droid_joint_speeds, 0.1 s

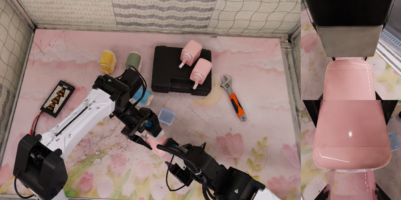R joints 56 63 42 -27 1 0, 179 -48 146, 39 53 -75, 81 -58 1, 54. L joints -31 109 90 -76 53 98, 225 16 180, -47 -67 -58, -81 58 -1, 54. Camera 77 22 911, 35 1 -94, 5 -100 0

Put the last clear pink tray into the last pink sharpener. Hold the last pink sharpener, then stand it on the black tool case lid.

[-0.04, 0.03, 0.08, -0.15, -0.06, -0.05, 0.28, 0.00, 0.00, 0.00, 0.00, 0.00, 0.00, 0.86]
